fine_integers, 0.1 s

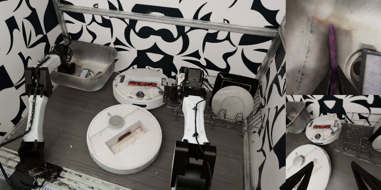R 383 -200 255, 63 37 -69, 35 -92 -18, 90. L 595 504 50, 50 18 -85, 34 -94 0, 12. Camera -285 -271 892, 68 23 -69, 31 -95 0
38338,-19965,25467,-26106,-3761,-10519,9020,59452,50370,5006,-28899,-5108,-8239,1194

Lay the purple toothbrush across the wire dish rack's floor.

39630,-16421,26150,-24811,-2589,-9891,8282,59319,49866,5020,-29010,-5086,-8006,47
